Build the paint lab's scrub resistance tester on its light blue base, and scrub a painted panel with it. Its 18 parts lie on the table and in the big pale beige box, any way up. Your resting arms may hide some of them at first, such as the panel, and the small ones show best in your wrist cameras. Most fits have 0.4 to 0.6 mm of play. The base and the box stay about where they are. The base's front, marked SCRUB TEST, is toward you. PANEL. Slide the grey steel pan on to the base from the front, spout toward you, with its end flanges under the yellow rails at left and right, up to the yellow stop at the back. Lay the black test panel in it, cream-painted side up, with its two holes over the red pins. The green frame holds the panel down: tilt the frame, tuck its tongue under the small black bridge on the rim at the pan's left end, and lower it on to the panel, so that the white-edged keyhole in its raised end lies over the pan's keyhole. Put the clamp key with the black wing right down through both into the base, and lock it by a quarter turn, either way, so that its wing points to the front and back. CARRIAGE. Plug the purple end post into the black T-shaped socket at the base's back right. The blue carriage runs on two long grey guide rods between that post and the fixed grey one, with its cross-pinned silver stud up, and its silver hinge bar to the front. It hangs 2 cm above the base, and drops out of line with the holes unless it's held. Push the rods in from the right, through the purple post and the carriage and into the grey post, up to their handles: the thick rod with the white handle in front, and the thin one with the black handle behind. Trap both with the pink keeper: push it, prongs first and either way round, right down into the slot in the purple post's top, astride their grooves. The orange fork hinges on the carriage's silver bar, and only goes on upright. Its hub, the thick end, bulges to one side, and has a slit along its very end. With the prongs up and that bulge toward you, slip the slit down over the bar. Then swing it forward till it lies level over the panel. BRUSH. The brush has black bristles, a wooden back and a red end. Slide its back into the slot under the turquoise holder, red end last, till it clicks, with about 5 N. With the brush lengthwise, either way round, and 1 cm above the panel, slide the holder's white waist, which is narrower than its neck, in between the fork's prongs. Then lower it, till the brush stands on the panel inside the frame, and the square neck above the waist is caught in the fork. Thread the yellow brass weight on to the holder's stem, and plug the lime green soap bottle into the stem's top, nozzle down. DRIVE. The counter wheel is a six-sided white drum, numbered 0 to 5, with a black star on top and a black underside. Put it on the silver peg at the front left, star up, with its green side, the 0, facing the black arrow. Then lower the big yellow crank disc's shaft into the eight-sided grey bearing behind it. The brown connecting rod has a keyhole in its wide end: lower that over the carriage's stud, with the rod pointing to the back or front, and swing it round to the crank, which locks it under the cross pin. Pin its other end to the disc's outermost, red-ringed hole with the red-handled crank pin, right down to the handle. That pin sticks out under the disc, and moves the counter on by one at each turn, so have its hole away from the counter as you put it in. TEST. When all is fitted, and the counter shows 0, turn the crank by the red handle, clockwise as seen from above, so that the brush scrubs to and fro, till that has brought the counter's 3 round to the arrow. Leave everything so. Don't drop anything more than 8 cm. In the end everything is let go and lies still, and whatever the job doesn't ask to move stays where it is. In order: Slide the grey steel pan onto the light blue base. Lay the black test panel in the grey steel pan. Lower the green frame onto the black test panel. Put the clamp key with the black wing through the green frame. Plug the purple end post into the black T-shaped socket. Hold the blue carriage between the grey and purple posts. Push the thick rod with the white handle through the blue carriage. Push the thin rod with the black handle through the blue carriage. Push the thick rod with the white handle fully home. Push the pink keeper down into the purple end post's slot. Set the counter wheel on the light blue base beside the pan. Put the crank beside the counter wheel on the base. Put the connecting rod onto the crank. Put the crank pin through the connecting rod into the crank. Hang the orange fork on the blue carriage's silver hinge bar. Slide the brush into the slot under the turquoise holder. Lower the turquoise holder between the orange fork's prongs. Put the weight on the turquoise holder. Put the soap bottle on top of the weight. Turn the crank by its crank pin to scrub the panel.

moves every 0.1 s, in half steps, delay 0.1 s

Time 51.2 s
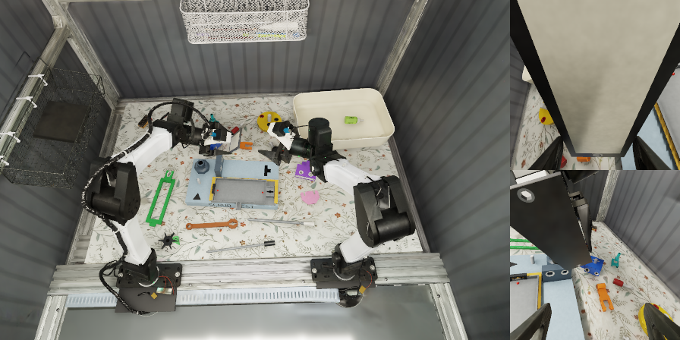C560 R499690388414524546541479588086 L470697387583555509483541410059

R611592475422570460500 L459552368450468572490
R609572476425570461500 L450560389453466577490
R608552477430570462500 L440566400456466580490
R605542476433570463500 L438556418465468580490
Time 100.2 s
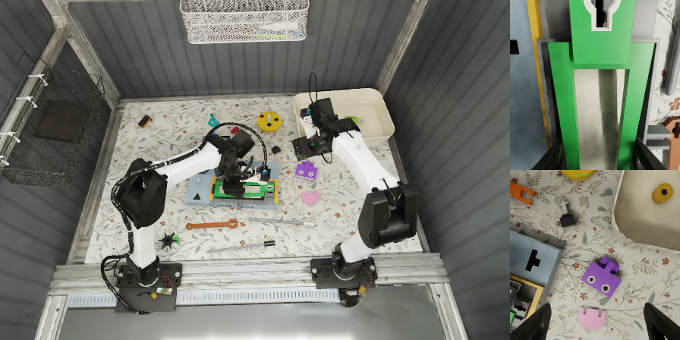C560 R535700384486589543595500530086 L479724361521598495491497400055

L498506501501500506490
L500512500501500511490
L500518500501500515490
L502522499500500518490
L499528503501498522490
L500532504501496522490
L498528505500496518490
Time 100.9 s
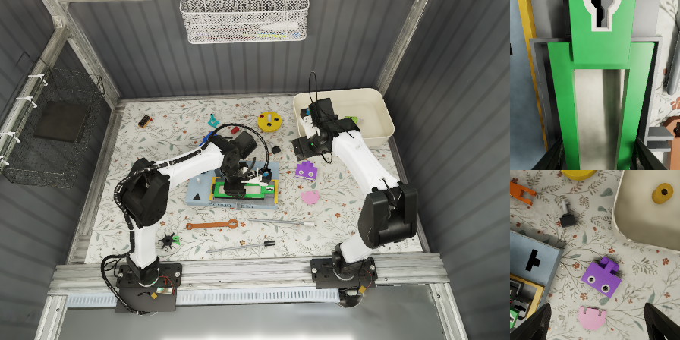C560 R535700384486589543595500530086 L479725361515599496490497401055

L498524505500496513490
L500520504499496512490
L502518504498496510490
L502518504498496508490
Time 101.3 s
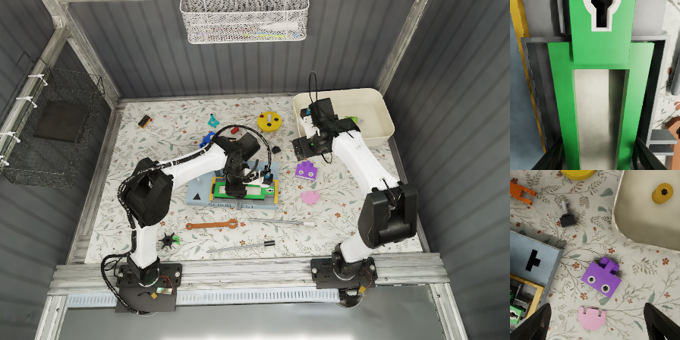C560 R535700384486589543595500530086 L479726361513599496490498401055

L502518504499496507490
L501516502499498507490
L501514502
L500510500
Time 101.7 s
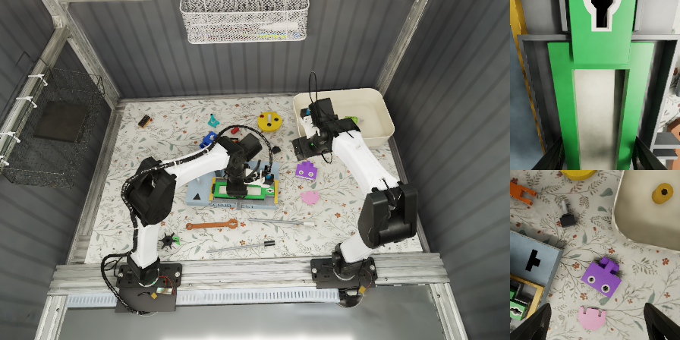C560 R535700384486589543595500530086 L479727361509600497491498400055

L501508502
L502508499
L502508499
L502506499
L502506499
L502506499
L500500500
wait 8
L500500500500500500514
L500500500500500500512
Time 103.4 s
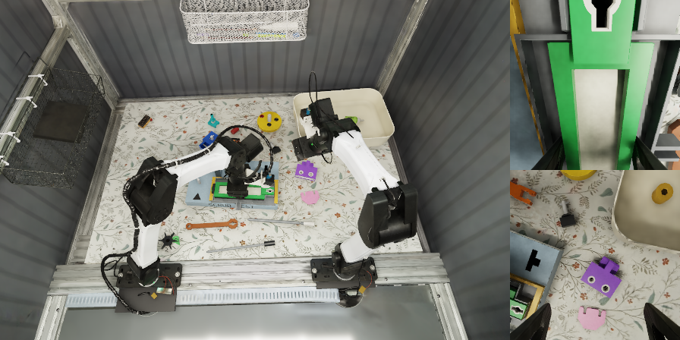C560 R535700384486589543595500530086 L479727361508600497492498400055

L500500500500500500511
hold
L502494499
L502494499
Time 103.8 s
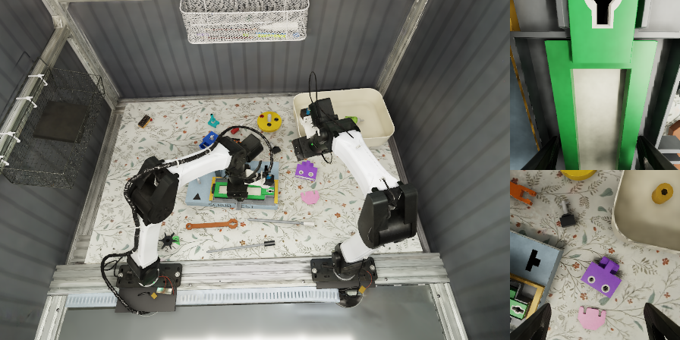C560 R535700384486589543595500530086 L479728361508600496492497400067

L502494499
L502494499
L502494499
L502494499
L502494499
L502494499
L502494499
L502494499
R487504518497498499500 L502484499
R476506536496494497500 L502472499
R459512556493490495485 L506438503
R450520563490486494485 L509406509505500497500
R444526561487482493481 L517384532523492479500
R446532556487482493489 L515384544537484467500
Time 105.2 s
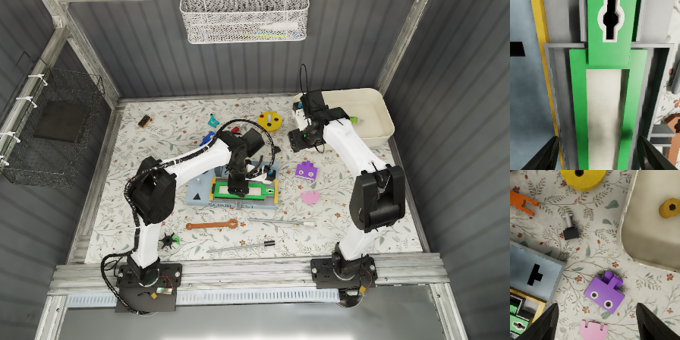C560 R530702394486591540594500534069 L481721363510600498492499400067

R448538548487482493482 L510380556548476454495
R447544542485482492487 L517366575560470443495
R439554544485480492487 L520362580566468440494
R433564549486480494494 L520364580566468440500
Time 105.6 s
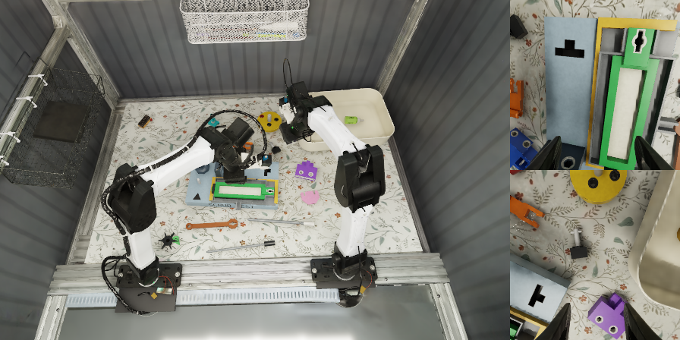C560 R522708403486593534591499541048 L480708370526595518503518402061

R435570544487480493500 L517362579567468439495
R439568535488482495500 L514354581568468436500
R455552522491486496500 L506358571565468438500
R466536513492490498500 L501364561562470442500
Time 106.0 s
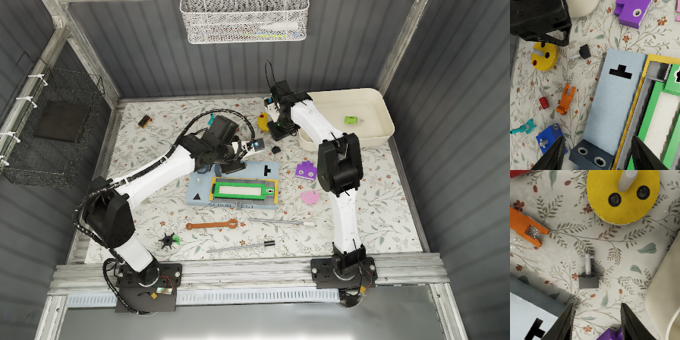C560 R512718412486595528588499548043 L480695378543578545522539411056

R481520503495494498500 L498384547551476450500
R488512499496494500500 L496400536542480460500
R492512493495496498500 L499414528533484469500
R492512493495496498500 L498426517527488474500
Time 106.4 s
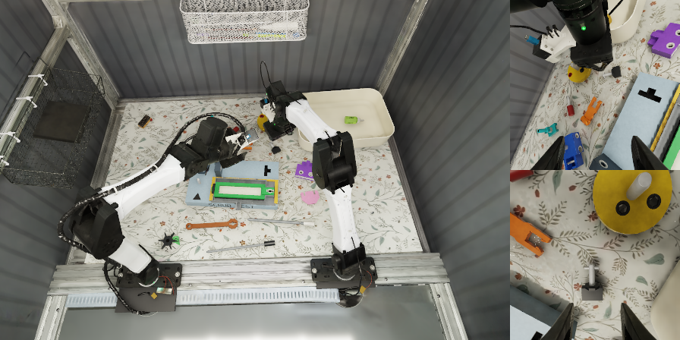C560 R510720414486595528587498550043 L479688383550561562538549421056

R492512493496496500500 L498434510521490480500
R491512496496496500500 L497438506517492482500
R493512495 L498440505517494484500
R494510497 L497442504517494484500
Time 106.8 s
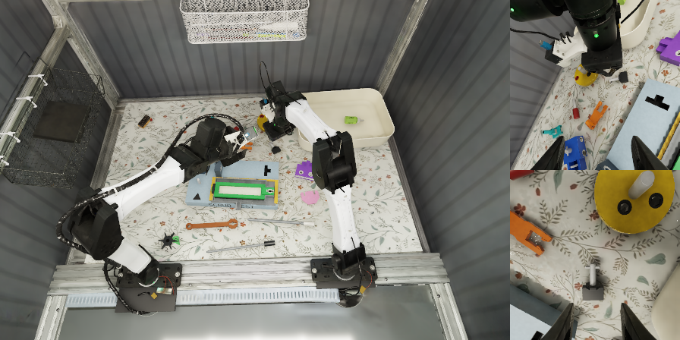C560 R509721413486595526586499550043 L479686385550557565541550424056

R495506496 L496442502515494485500
L496444502515494485500
L498448501513496486500
L501466502509498491500
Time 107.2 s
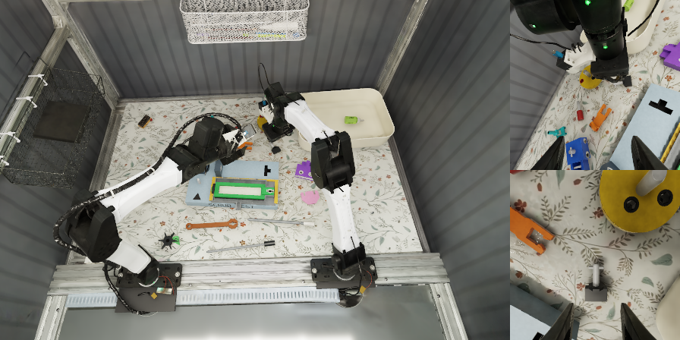C560 R509722413486596525586500551043 L479680385552551569545552428056

L503490501
L502506499
L502510499
L502510499
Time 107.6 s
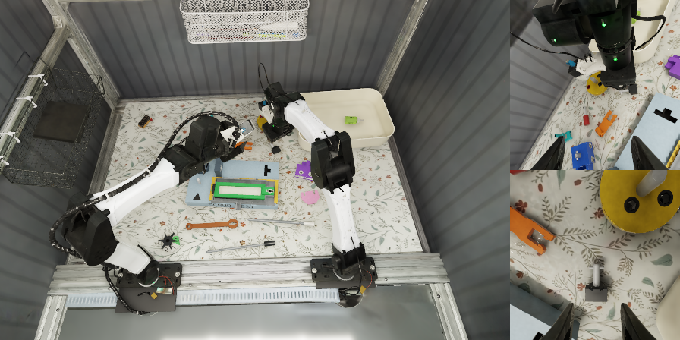C560 R509722413485596525586500551043 L479678385552548570547553429056

L502508499
L502508499
L502508499
L502508499
L502508499
L500508500
L500508500
L500506500
L500506500
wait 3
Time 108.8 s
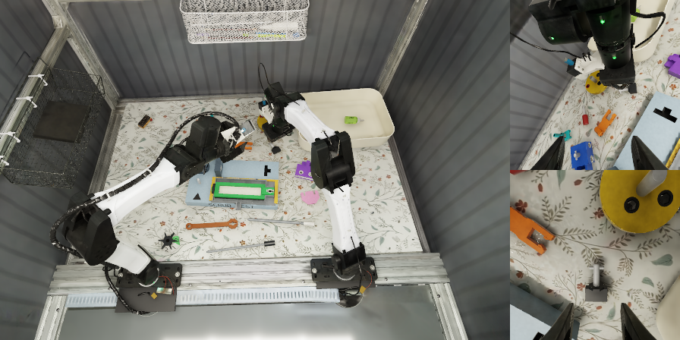C560 R509722413486596525586500551043 L479679385552549570547552429056

hold
R507500496497502506500
R512502493493504513500
R521504489488506520514
R527506483485508524514
R526502484488508520507
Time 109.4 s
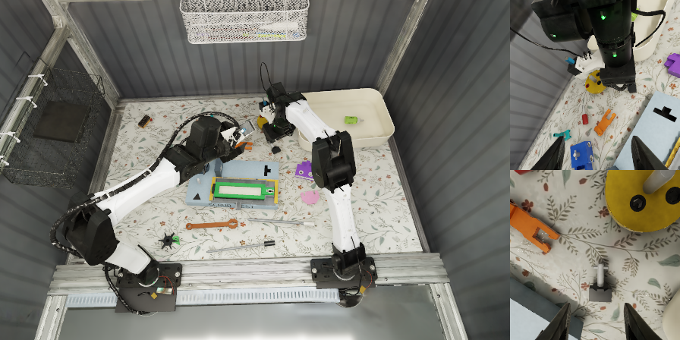C560 R509723412480596522586506551053 L479679385552549570547552429056

R519494485491506521506
R510484488496506522506
R509480486494506523500
R507476487497504520500
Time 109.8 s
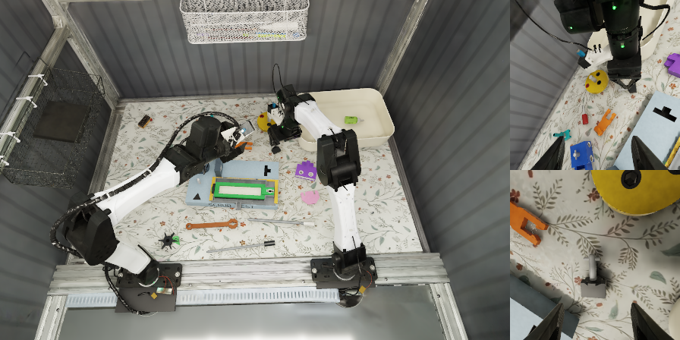C560 R512727410472595515587518546062 L479679385552549570547552429056

R509474491499506519500
R514476488497506520500
R511478487498506517500
R509478491500506516500
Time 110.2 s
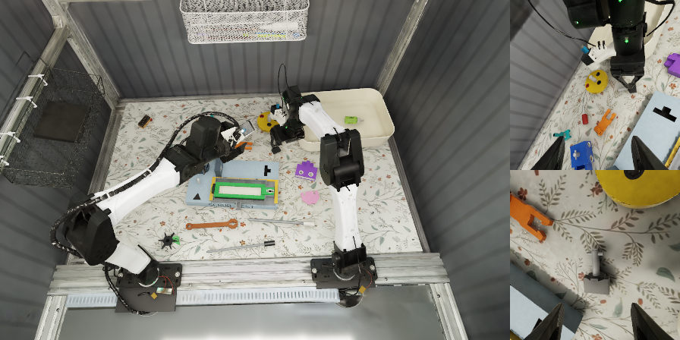C560 R514726409467593513586525544062 L479679385552549570547552429056

R505476493501504511500
R502476495503504510500
R503474496504504507500
R504476495503504505500
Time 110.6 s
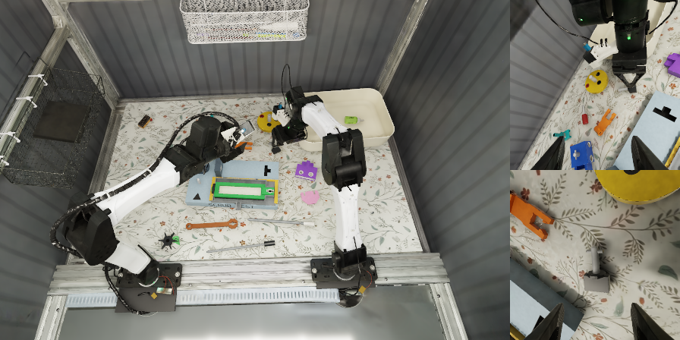C560 R514727409463592512586528543062 L479679385552549570547552429056

R504476495503504505500
R505478497
R504488498
hold
